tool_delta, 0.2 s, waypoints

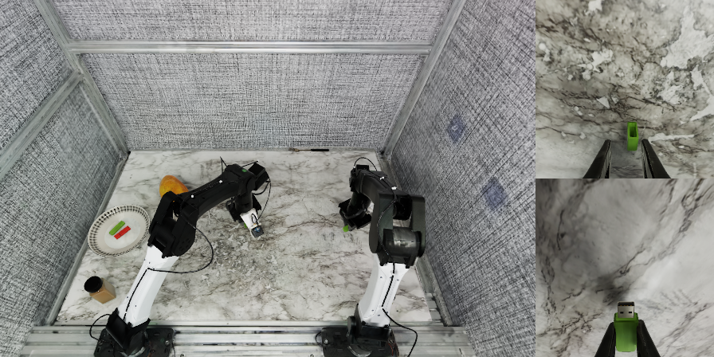R 286 854 490, -1 100 -4, 47 -3 -88, 17. L -79 866 520, 0 100 0, -88 0 -48, 24. Camera 893, 0 77 64, 100 0 0

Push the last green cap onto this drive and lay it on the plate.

R500500474502502501483 L500505508498500498501
